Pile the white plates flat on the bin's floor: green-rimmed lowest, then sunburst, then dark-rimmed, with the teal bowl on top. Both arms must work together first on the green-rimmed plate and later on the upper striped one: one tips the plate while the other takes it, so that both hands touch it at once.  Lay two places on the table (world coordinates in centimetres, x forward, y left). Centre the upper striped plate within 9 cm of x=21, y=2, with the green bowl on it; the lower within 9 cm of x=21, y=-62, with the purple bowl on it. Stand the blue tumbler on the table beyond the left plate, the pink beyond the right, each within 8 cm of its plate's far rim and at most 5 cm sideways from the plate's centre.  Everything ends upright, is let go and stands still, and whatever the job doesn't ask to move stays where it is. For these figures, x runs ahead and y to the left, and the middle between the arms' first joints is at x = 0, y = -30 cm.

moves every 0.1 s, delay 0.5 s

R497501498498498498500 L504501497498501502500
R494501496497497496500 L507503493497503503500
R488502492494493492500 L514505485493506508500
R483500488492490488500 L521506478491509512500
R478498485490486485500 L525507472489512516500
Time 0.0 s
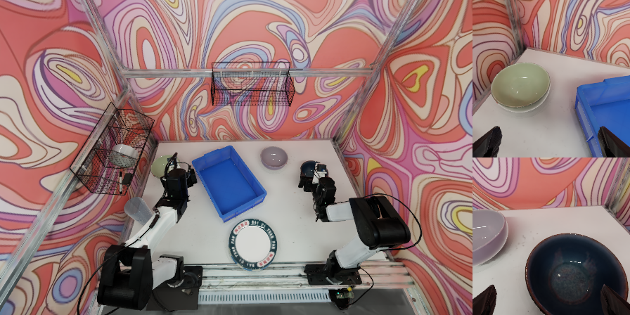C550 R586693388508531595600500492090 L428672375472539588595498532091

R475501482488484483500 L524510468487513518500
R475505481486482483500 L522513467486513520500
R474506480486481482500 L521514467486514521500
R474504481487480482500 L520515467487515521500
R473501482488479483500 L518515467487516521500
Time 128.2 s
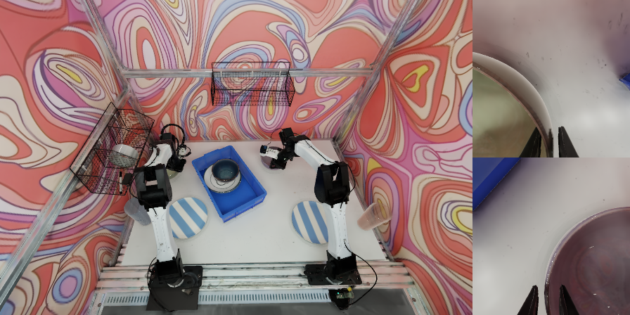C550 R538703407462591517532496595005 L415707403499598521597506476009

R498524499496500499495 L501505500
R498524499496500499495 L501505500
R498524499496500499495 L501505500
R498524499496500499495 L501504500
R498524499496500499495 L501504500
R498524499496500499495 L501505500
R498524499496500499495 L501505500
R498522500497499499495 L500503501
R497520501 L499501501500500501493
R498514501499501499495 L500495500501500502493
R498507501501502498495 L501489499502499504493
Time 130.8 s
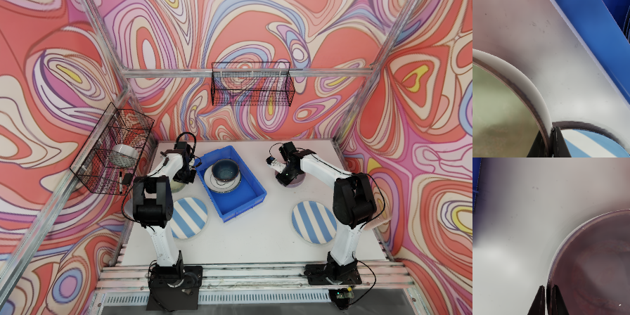C550 R549701378488597521574495567005 L432701377490598515598512486008

R519478478514531502495 L511474464508492502493
R520480477514530503495 L512475465508493501493
R521481476515530503495 L512476465509493501493
R521482477516530504495 L510483469508494500493
R521483477516529504495 L507489474508494500493
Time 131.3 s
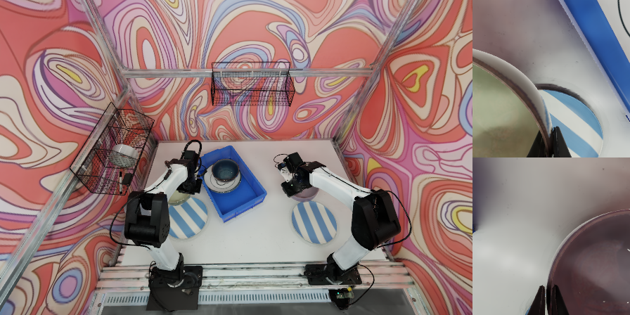C550 R556698363496597525592493539005 L441698361491598515599510493008

R519490484515526503495 L501500486507495501493
R518497489513522503495 L499507495506496502493
R514507499511516501495 L498510504507497502493
R509511507510511500495 L498508509508498502493
R504504514511507499495 L498502511508499502493
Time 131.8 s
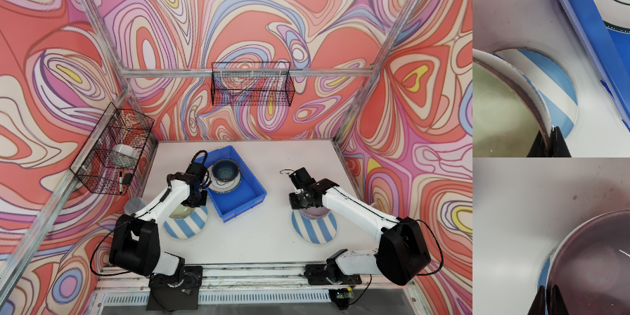C550 R562696347501594533600496507005 L449696346494598518600507497008

R501501517511504499495 L498500511506499502493
R501503515509503499495 L499499509505500502493
R501507512507502499495 L498499507504500502493
R500509508504501500495 L498498504503500502493
R500512504 L498498502
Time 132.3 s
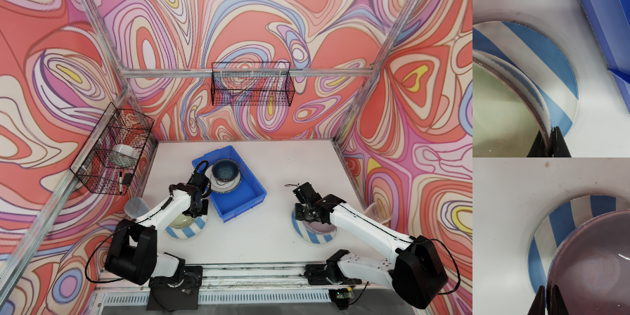C550 R566702340505593536599498489005 L449704342494598518600506500008

R500514501500501500495 L499499501
R500516499 L499499499501500501493
R500517496496500501495
R500519493495500501495 L500499498
R500518492494500501495 L499499497499500501533
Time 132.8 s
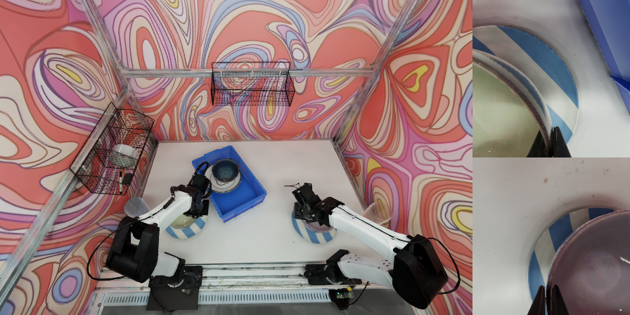C550 R566703343507590543599499487005 L450706343494598520600506501008

R500518491494500500495 L499499497499500501533
R500518490494500500535 L499498498499500501523
R500518490494500500535 L499496499
R502513492495500500524 L499496499
L499496499
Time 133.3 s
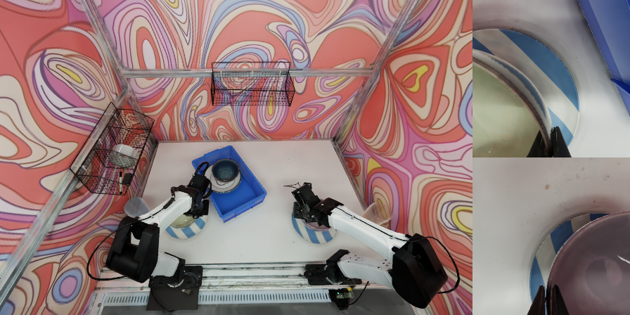C550 R566703345506589545599500487005 L450706344494598521600506501017

R499498502 L499496500
R499498502 L499496501
R499498503 L500495502
R500498503 L500495503
R499498502 L500495504
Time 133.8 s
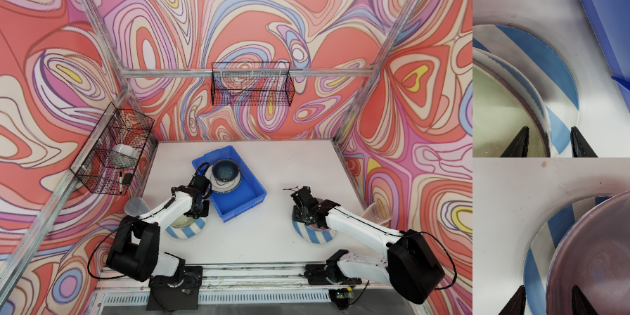C550 R566708341506592539599499487039 L450707343494598519600506501040

R499498502 L500496503
R500498502 L500498502
R500499502
hold
hold
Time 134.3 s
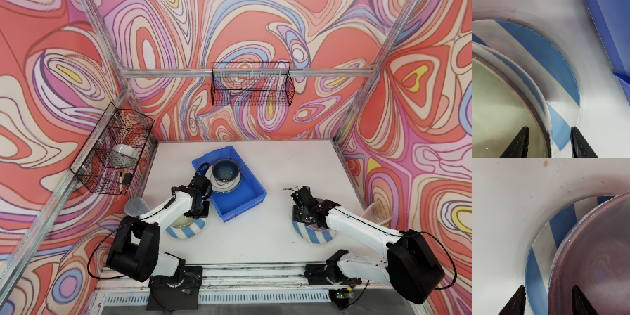C550 R566708341506592539599499487039 L450706342493598519600507501040

hold
hold
R500492497 L501493499
R499486495 L501485498
R505475491501503499500 L496473494501500498500
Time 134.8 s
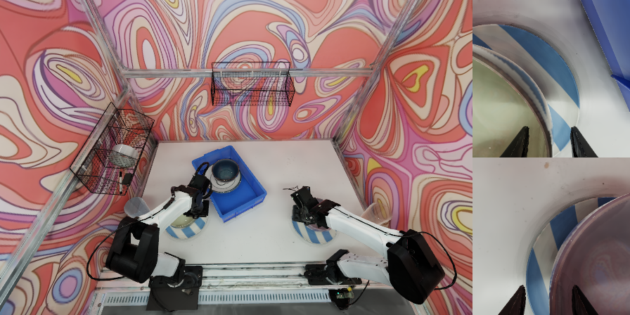C550 R566708342505592540599500487039 L450706343493598520600507501040

R510467488502505499500 L490466490501500496500
R523470489502511497500 L478470485501500493500
R535477490502516495500 L469478483501500490500
R544485492502520493500 L465488482503500487500
R549487494503522492500 L467494481505501486500
R550486495505523491500 L470501480507501485540
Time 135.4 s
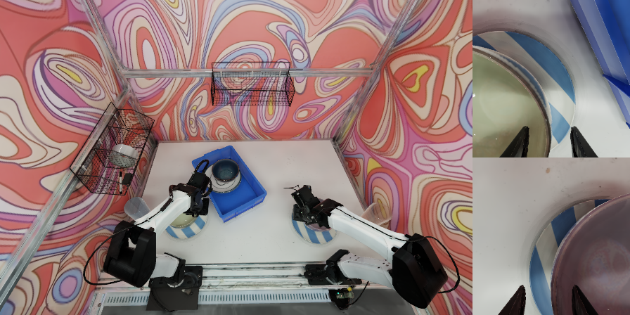C550 R566702341504591542599502486039 L449698343495597524600505502040

R549486496506523491500 L474503483510501484540
R549486495506523491540 L476504487514500484532
R549487494506523490540 L479503491517499485512
R549487492506524490531 L480502495521499488506
R549487492506524490512 L480499499524498490500
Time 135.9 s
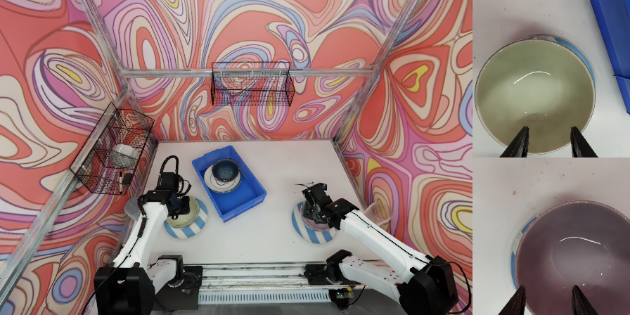C550 R579695339517588544593500464039 L432688338503594535599492514059

R549487490506525489506 L480498501526498494500
R548487489506525489500 L479497503528498497500
R547486489506524489500 L479495503529499501500
R546486488507525489500 L477494503530500504500
R545484488508525488500 L476491504530502508500
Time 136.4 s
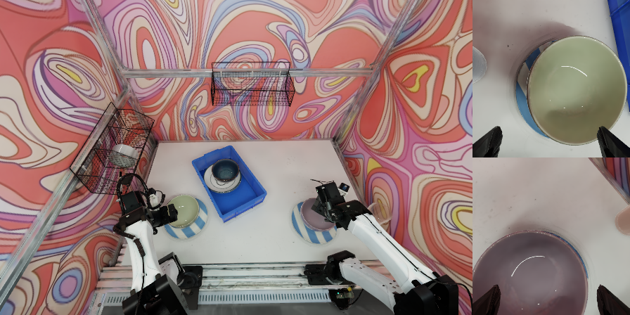C550 R596690338537582544579497438089 L417690330508585552592474529090

R544483489508524488500 L476490504530503512500
R542482488508524488500 L476488504529505517500
R538483489507522489500 L478487504527507520500
R527486492506516491500 L486488505522508518500
R520488495504511492500 L487487505520509520500
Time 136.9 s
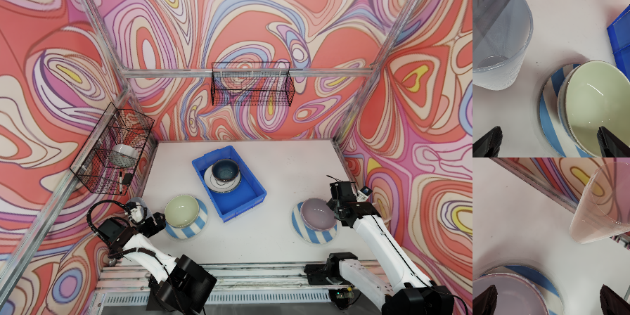C550 R613686335557574534555496417089 L405690326498568573587465535090

R516489497504509493500 L489488503518508520500
R514490496503508494500 L488488502516507520500
R511492497502506495500 L491489502514507519500
R508493498501504496500 L494489502513508517500
R506494498501504496500 L495491501512507516500
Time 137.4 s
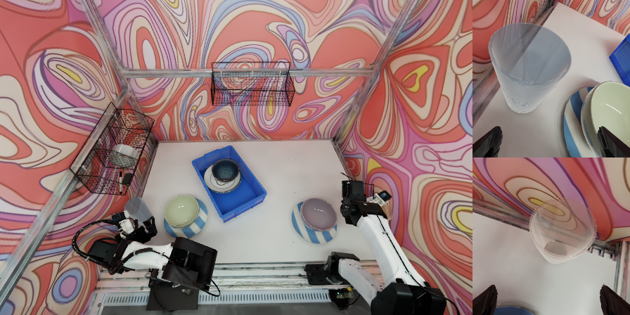C550 R625682331570567524535498406089 L396690324488548587591472529090

R505495498501503496500 L496492500511507515500
R505495498500503496500 L500493501510506512500
R505495498500503497500 L500493501509506512500
R504496499500502497500 L501494501509506511500
R503496499 L502495501508506509500
